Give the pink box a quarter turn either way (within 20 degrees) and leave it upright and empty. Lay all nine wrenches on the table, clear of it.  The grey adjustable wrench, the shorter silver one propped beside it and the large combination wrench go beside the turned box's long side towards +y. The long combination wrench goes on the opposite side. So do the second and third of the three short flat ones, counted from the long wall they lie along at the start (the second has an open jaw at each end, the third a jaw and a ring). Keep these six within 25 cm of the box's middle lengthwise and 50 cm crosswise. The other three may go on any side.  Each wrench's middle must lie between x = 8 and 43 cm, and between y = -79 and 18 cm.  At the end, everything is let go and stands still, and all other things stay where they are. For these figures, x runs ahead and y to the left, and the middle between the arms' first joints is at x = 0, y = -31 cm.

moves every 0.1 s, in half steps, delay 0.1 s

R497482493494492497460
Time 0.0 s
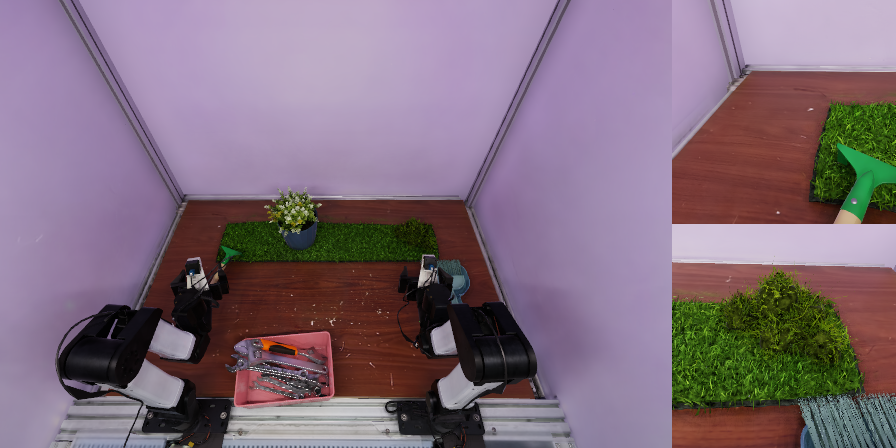C550 R559700372511526596599494491092 L397694369473514595596512526093

R495464489489482494460
R486436482481470489460
R483426479476462486472
R470444469462456482480
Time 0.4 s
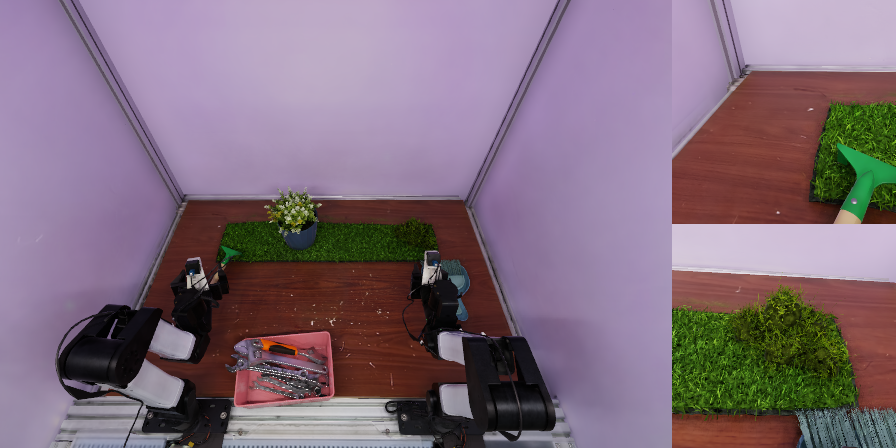C550 R559687371503525597600491499031 L397694369473514595596512526093

R460472456450452481494
R448494442444450482500
R441496433446450482500
R434496424450452485500
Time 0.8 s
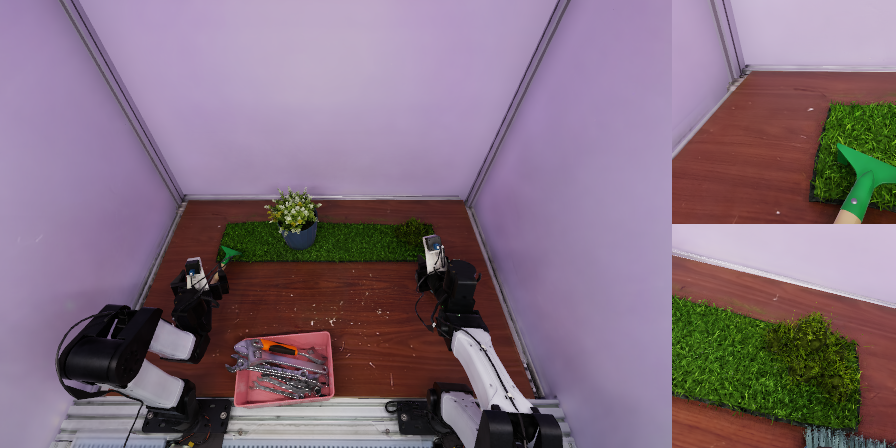C550 R554677367486541590596483522025 L397694369473514595596512526093

R429492419456454486500
R437496428465462487500
R434500428469466490500
R432502428473470490500
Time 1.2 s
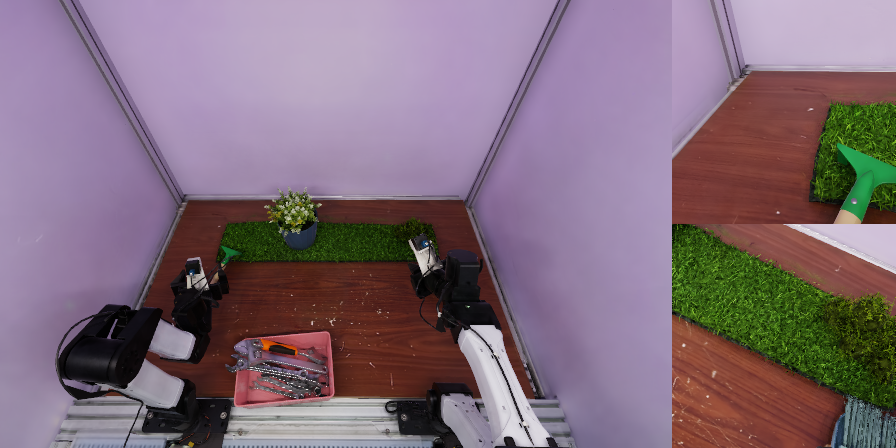C550 R545675358474557578589482543025 L397694369473514595596512526093

R426494425477472491500
R451488445485482492500
R459486448487486490500
R457488447487488490500
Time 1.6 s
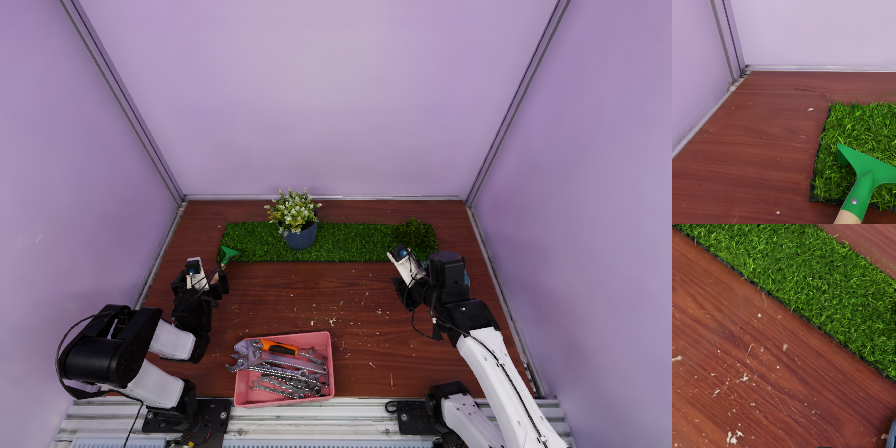C550 R534675349465565567580484557025 L397694369473514595596512526093

R442486439485484490500
R458484452489490494500
R464484454489494494500
R458486452489494494500
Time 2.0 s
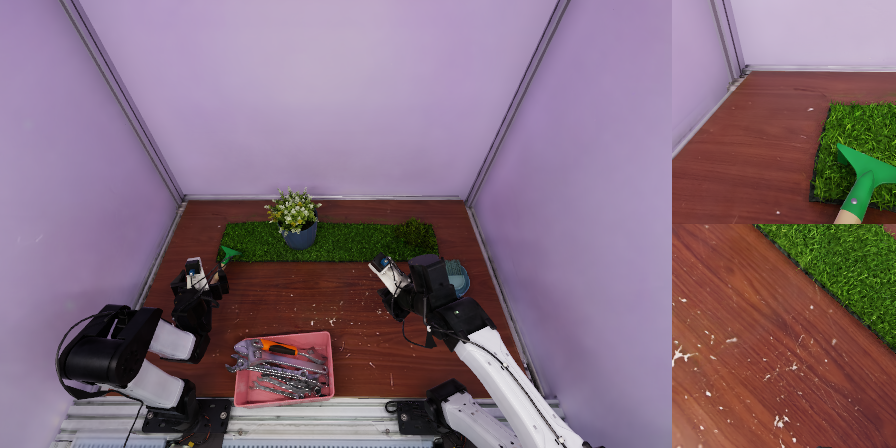C550 R524674341461571558572484567025 L397694369473514595596512526093

R443486443487488492500
R460486458489494494500
R465488461489496492500
R462488456487496492500
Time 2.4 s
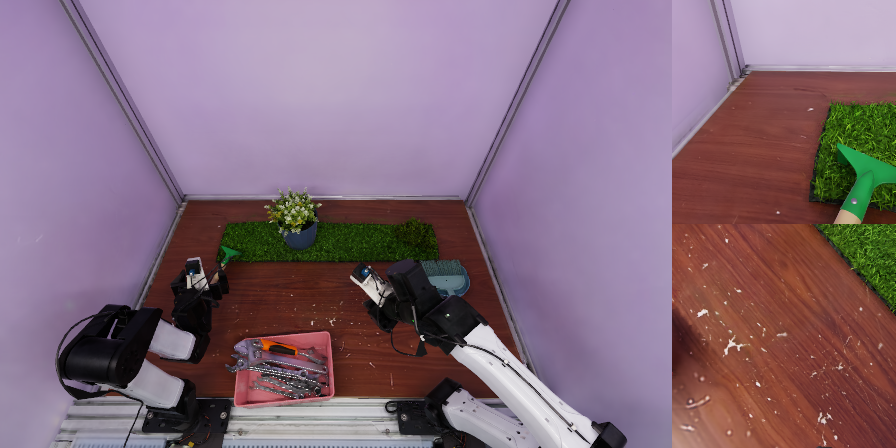C550 R515673333458576550565486575025 L397694369473514595596512526093

R445484446487490492500
R461484460489494494500
R465486463489496494500
R460488458489494492500
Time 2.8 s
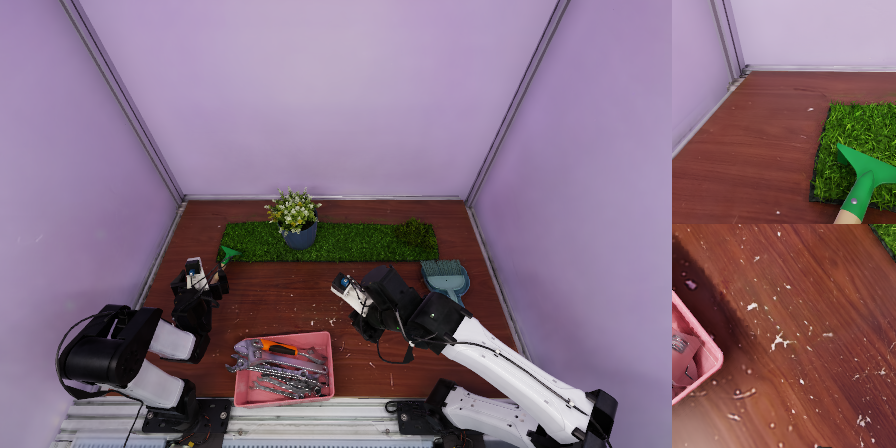C550 R506673325457581541557489581025 L397694369473514595596512526093

R445486448487488492500
R457486460491492495500
R461486462491494495500
R458484458489492494500
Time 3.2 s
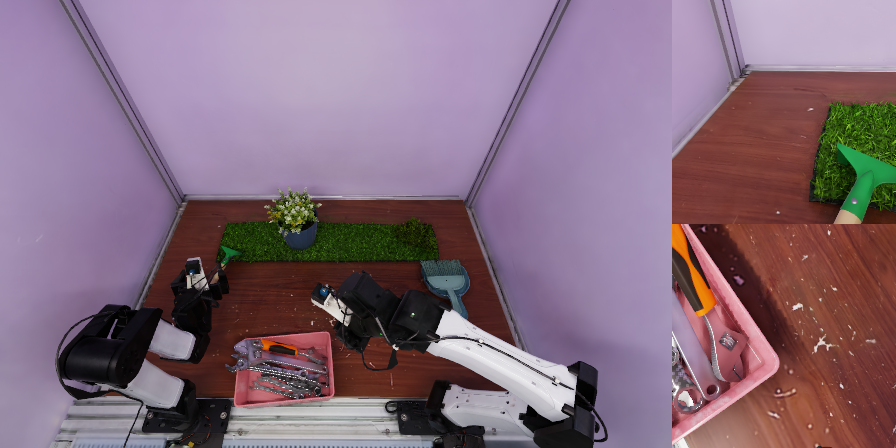C550 R497672317458585532549492587025 L397694369473514595596512526093

R447484450487488494500
R457486460489492494500
R467488463489494494500
R473488466491494495500
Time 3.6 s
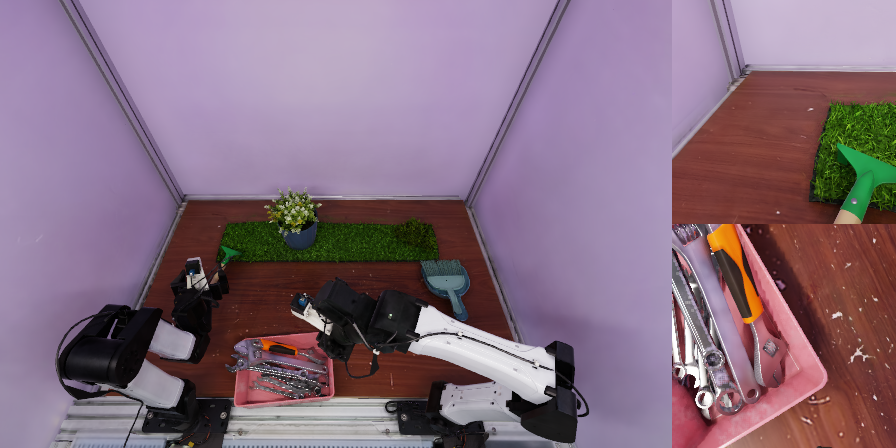C550 R488671311459588524542495591025 L397694369473514595596512526093

R472486468490494497500
R476490470492494497500
R481490475492496497500
R485490478492496499500
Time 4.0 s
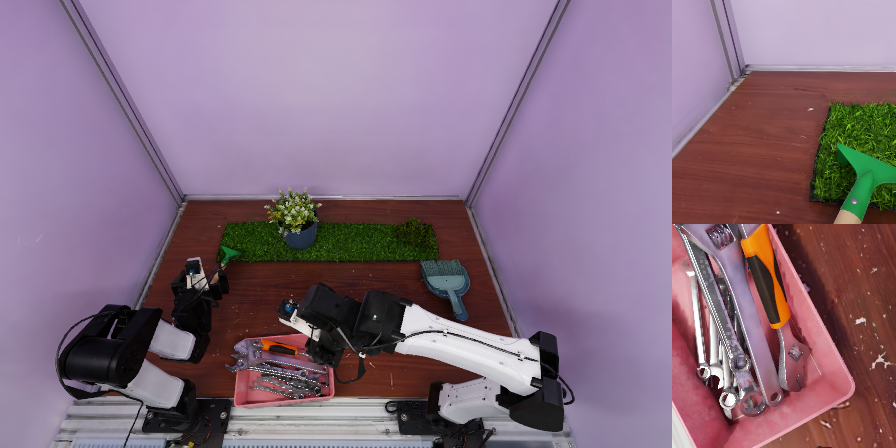C550 R484671307460589520538496592025 L397694369473514595596512526093

R487488480494496499500
R489490480494496499500
R487490480494496499500
R487490480494496499500
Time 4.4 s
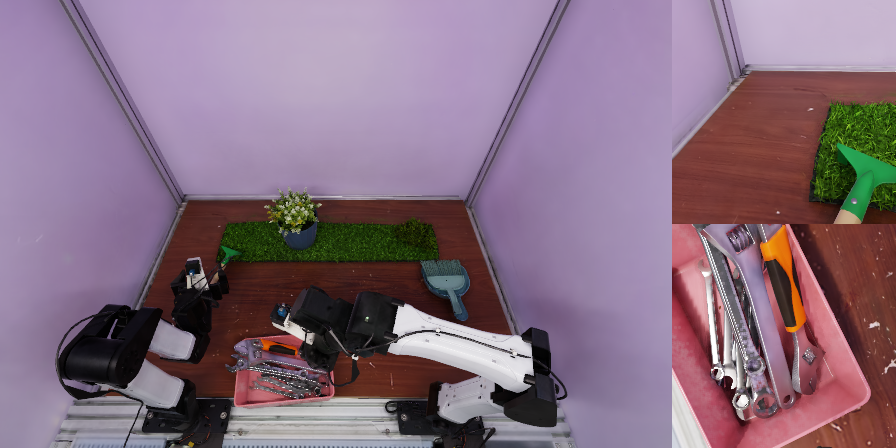C550 R481671305460590518536498593025 L397694369473514595596512526093

R490490482494498499500
R496490487
R499490492
R501490492
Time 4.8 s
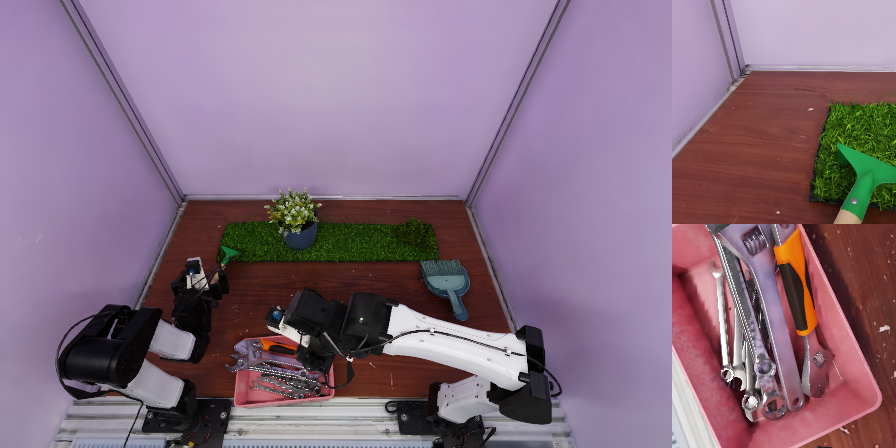C550 R480671304460590516535498594025 L397694369473514595596512526093

R501490492
R501490492
R501492494
R501496496
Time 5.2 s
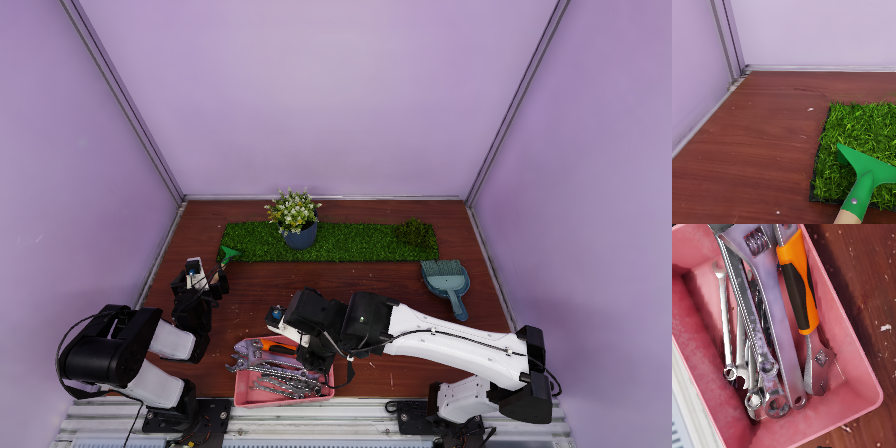C550 R480669303460590516535499594025 L397694369473514595596512526093

hold
hold
hold
hold
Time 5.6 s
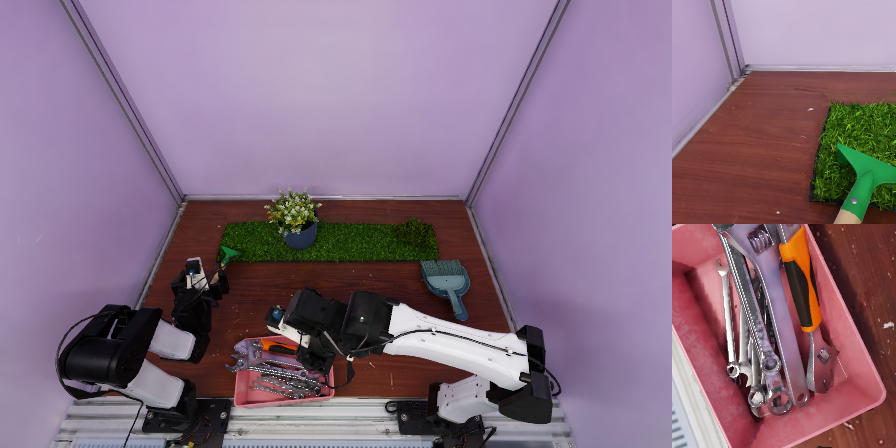C550 R480670303461591515535500594025 L397694369473514595596512526093

hold
R499522508504494503500
R500546516507490505500
R503574525513484510500
R504580531516480512500
R495568536519478521500
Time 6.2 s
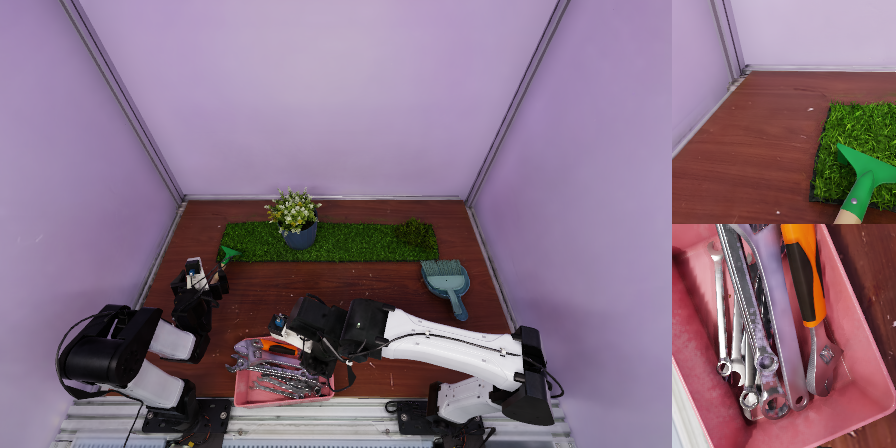C550 R483682304462591514530498595025 L397694369473514595596512526093

R484560538521476525500
R480560538523476525500
R481556536521476525500
R480532529519480523500
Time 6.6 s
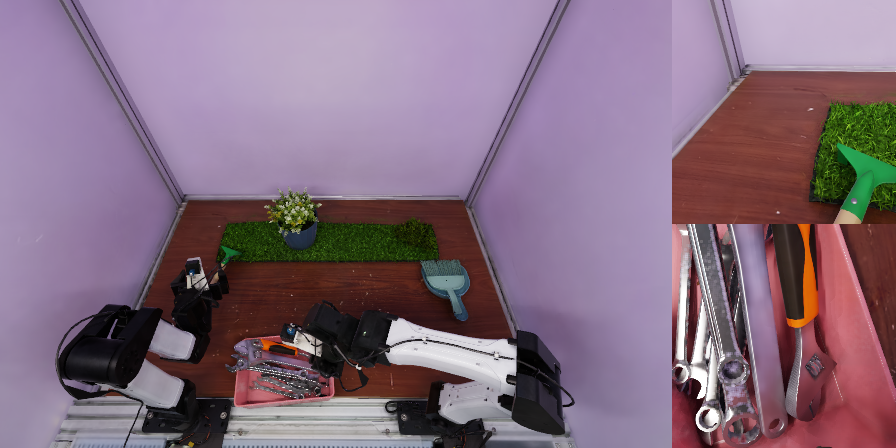C550 R484695308456588515522494597025 L397694369473514595596512526093

R474520527515484520500
R469514522514488518500
R475522519510492514500
R484532516507494509500
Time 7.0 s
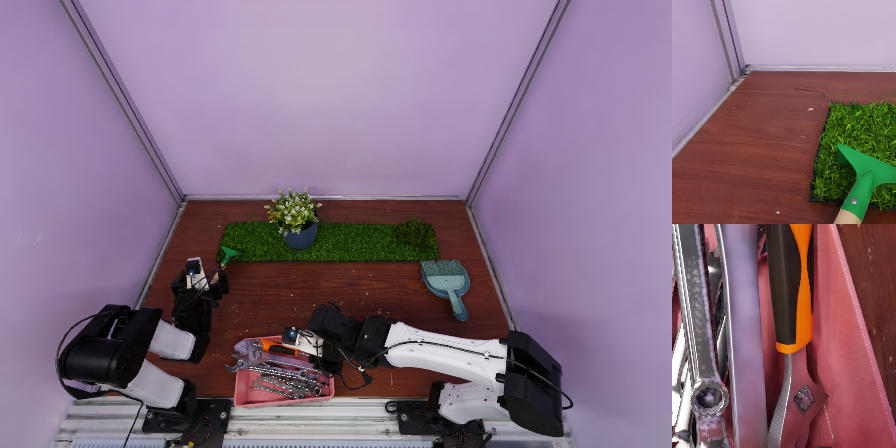C550 R480698311448584517516490598025 L397694369473514595596512526093

R488532514505496505500
R490526515505496505500
R492522513505496505500
R494524511505496505500
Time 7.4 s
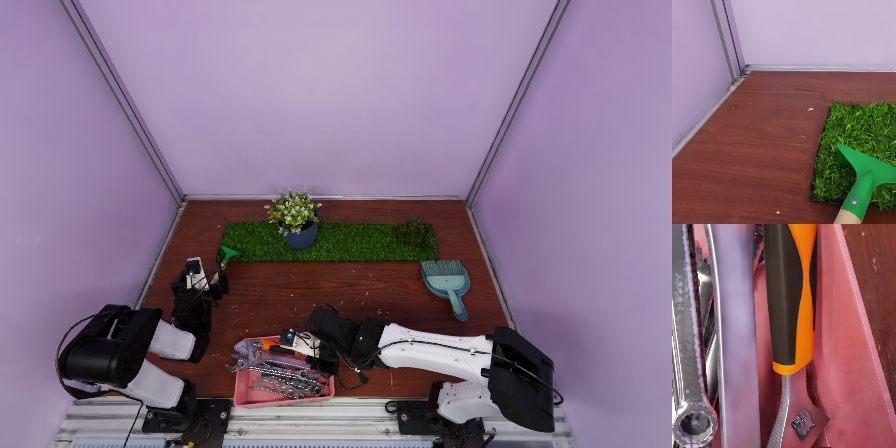C550 R478702312447583517515489598025 L397694369473514595596512526093

R498526512503496505500
R498524512
R501518510
R501512506
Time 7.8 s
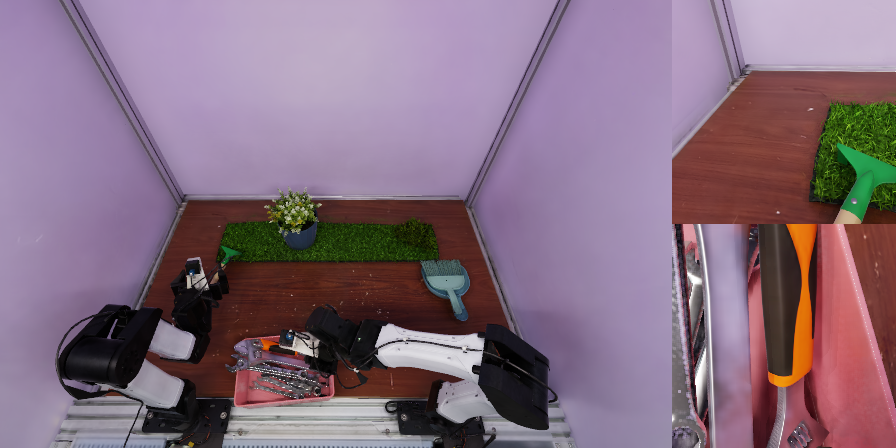C550 R477704313446582517514489598025 L397694369473514595596512526093

R503510505
R505512505
R508514503
R508514503
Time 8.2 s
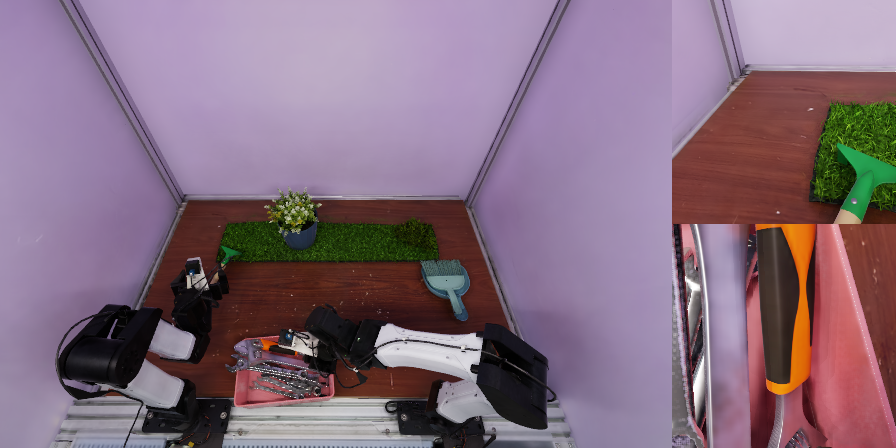C550 R476704313445582517514488598025 L397694369473514595596512526093

R508510503
R504504503
hold
hold
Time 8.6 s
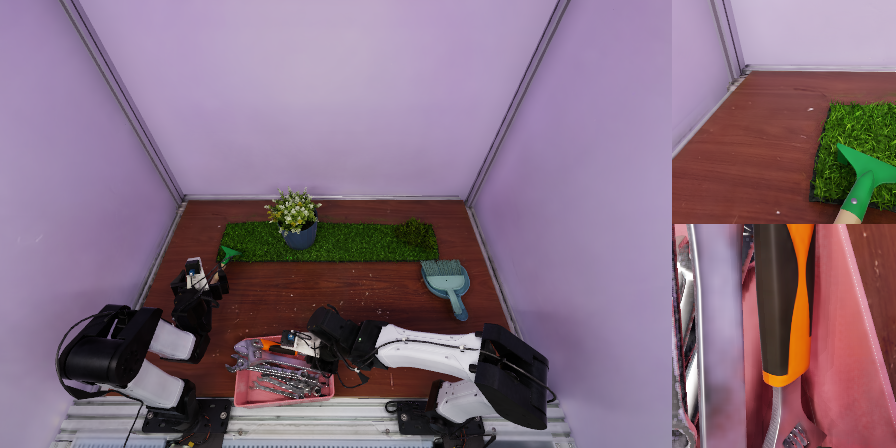C550 R477705313445582518514488598025 L397694369473514595596512526093

hold
hold
hold
R493514505499502494500
R486524510497502492500
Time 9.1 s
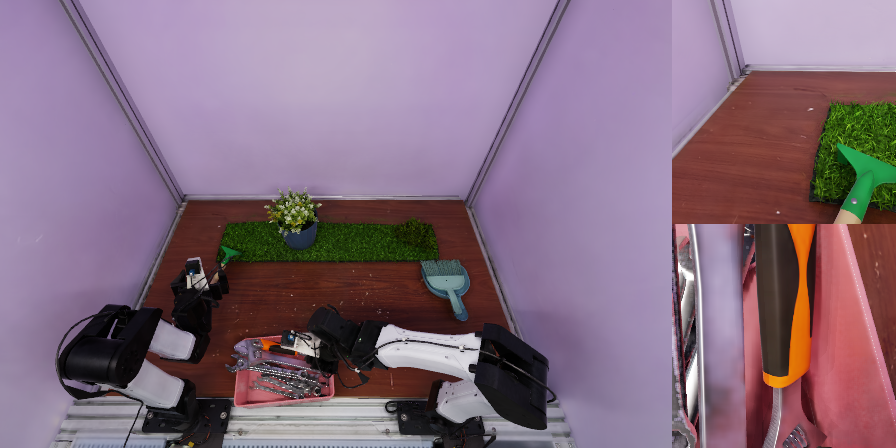C550 R477706313445582517513488598025 L397694369473514595596512526093

R480530513495502489500
R475516517497502493500
R480510515499504494500
R484508512499504496500
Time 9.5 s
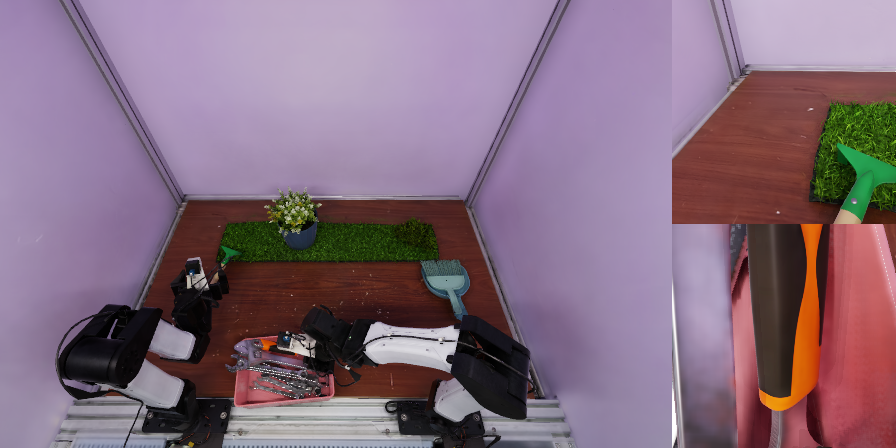C550 R475711314450585515512490599025 L397694369473514595596512526093

R486508510499502494500
R489506508
R489510507499502494500
R489512507497502493500
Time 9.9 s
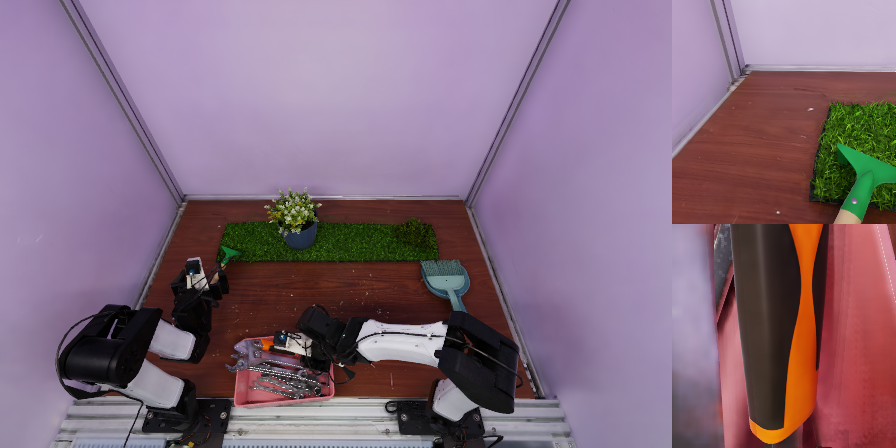C550 R474713315451586514512490599025 L397694369473514595596512526093

R489510507499502494500
R491506507499504494500
R493504507
R493504507
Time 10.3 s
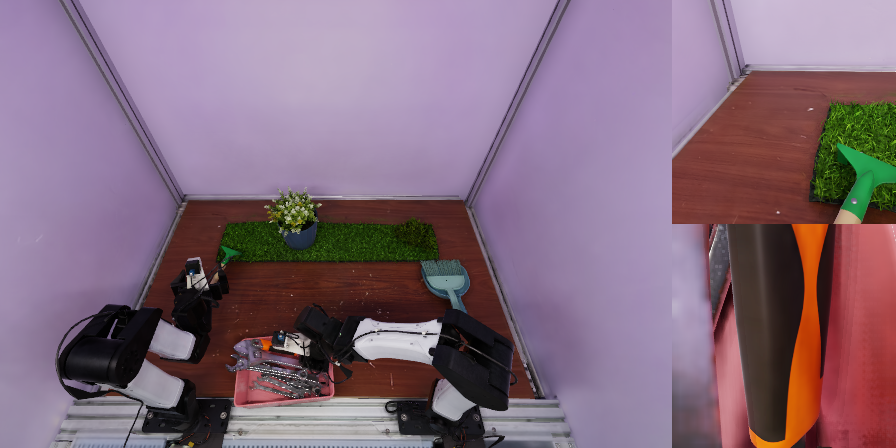C550 R473714315453587513512491599025 L397694369473514595596512526093

R493504507
R493504507
R493504507
R493504507
R493504507
R493504507502504498475
R493504507502504498475
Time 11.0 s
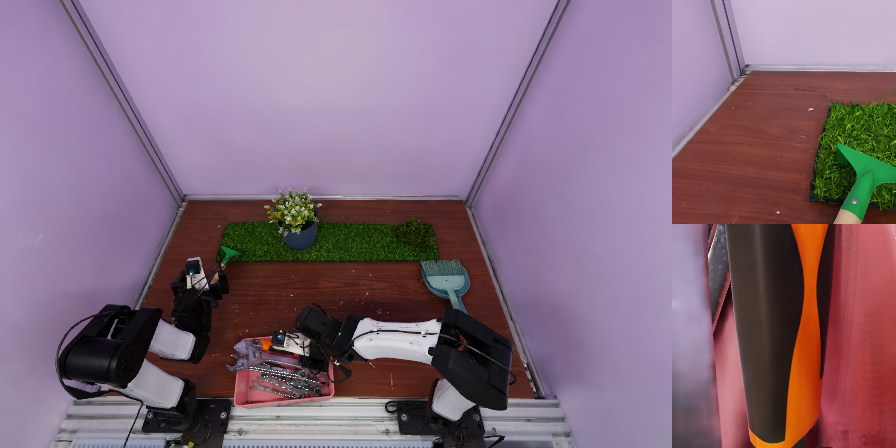C550 R473713315453587513512491599023 L397694369473514595596512526093

R495508505500502498479
R500514500499500494483
R502514500499500494483
R502514498499500494483
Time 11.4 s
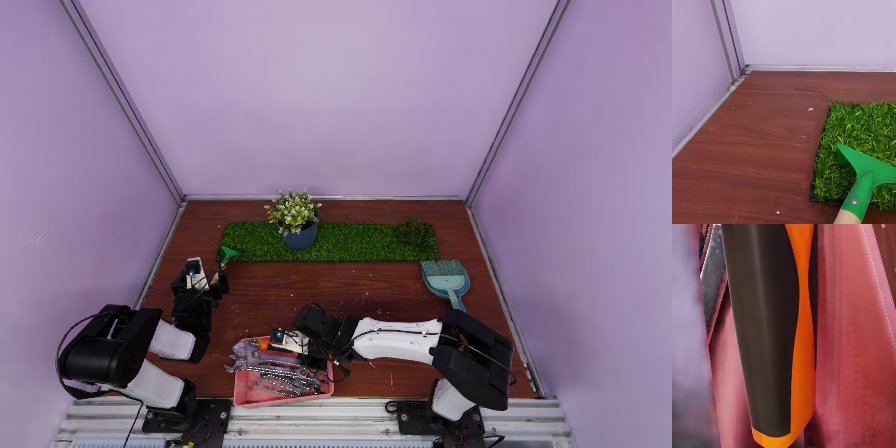C550 R472713316452586515513491599018 L397694369473514595596512526093

R502514500499500494490
R502514500499500494490
R502514498499500494490
R502514498499500494490
R502516500499500494490
R502516498499500494490
R502514500499500494490
R502514500499500494490
R498490498499500496490
R496464497500500498490
R494432497498500488490
R493404491495498479488
R493388491493498467491
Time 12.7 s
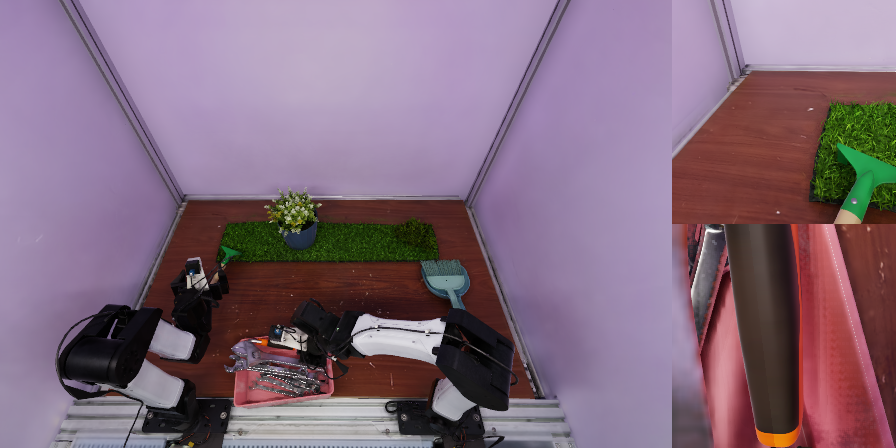C550 R472707317457589514514491599010 L397694369473514595596512526093

R493388493494498459492
R518406515499500449492
R550424533504500442492
R576454551513502451492
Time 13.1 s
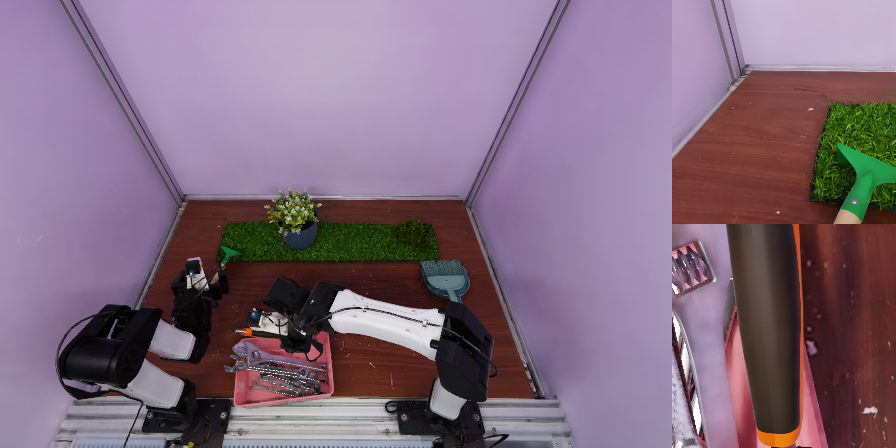C550 R468690319472595512511491599009 L397694369473514595596512526093

R586474565520500462492
R588486575524500475492
R562482561520498485492
R550478562523496491492
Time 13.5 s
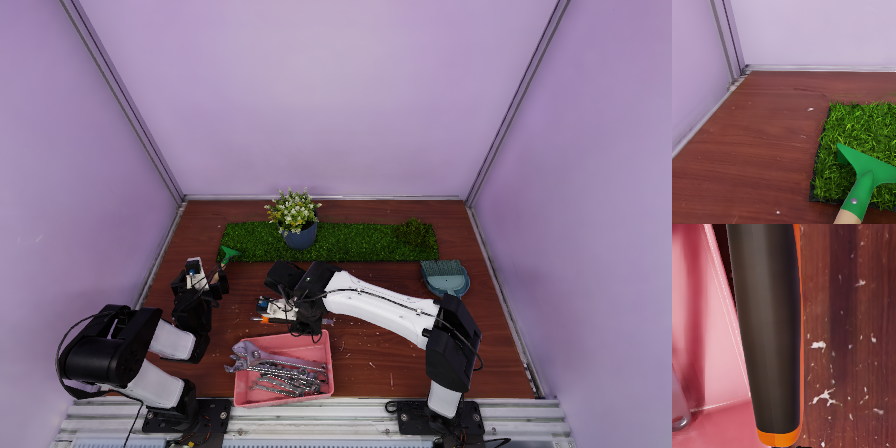C550 R480690329489598517510484598009 L397694369473514595596512526093

R545470565529494498492
R548470577532494501492
R539464568530496502492
R534460574532496505492
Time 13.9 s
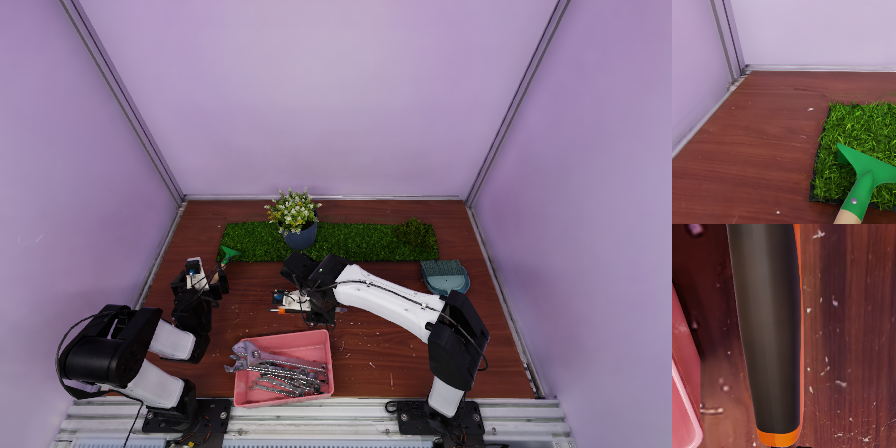C550 R488692338493597524508477597009 L397694369473514595596512526093

R531460577534494505492
R538464584536496505492
R532462573532498505492
R530466575534496503492
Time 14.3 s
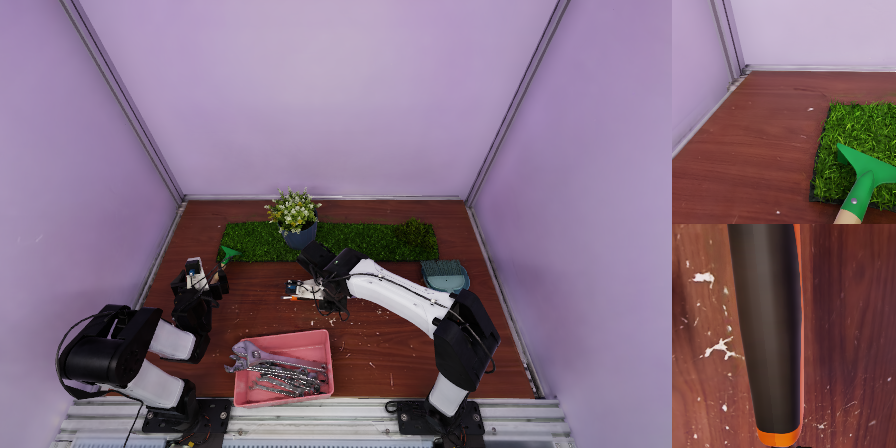C550 R495693348494595532506469595009 L397694369473514595596512526093

R527472579534494505492
R534478586536496505492
R528472575534498505492
R522476576534498505492
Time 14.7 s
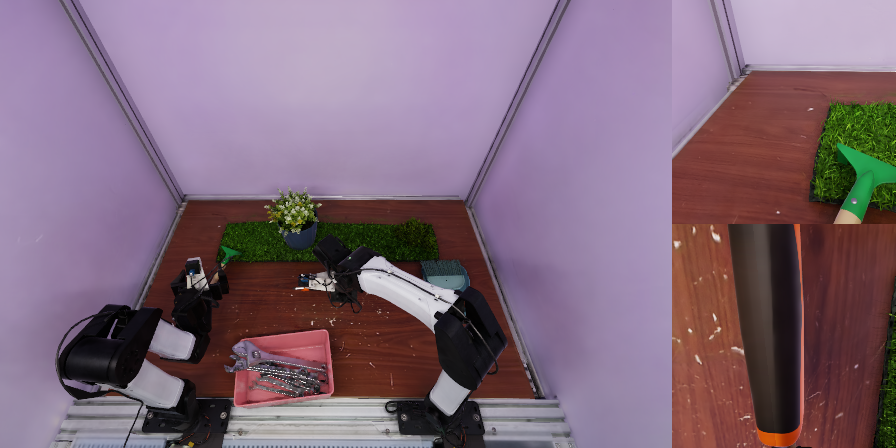C550 R502697357495592538504462592009 L397694369473514595596512526093

R517482577535496507492
R520494584535496507492
R518488573531498507492
R514492575533498507492
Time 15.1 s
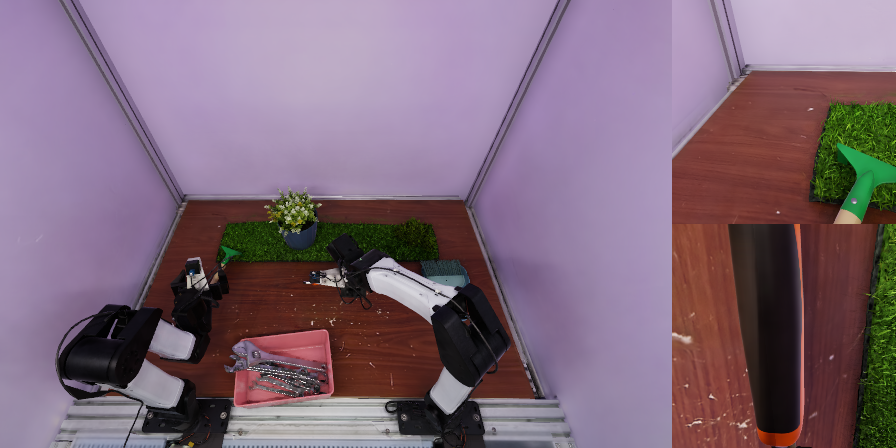C550 R508702364495589544503456590009 L397694369473514595596512526093

R509500578533496507492
R514518583532498505492
R510510572528500504492
R499512563526498504492
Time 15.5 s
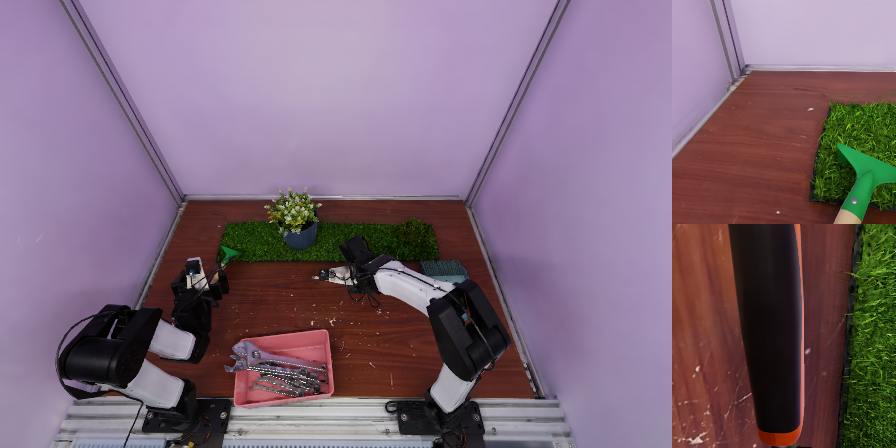C550 R513709372495586551502449586009 L397694369473514595596512526093

R492508553525498506492
R491508551523500507492
R495506548521502507492
R492500541519502507492
